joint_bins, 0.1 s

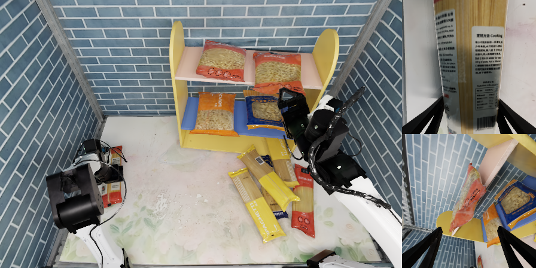R joints 24 68 72 -7 18 65, 381 -193 426, 99 10 -5, -1 -42 -91, 91. L joints 21 109 68 -34 2 10, 368 438 14, 25 6 -97, 19 -98 -1, 80. Camera -114 59 882, 64 0 -77, -1 -100 -1

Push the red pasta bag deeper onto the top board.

135 132 131 132 142 90 255 128 128 128 128 128 128 197
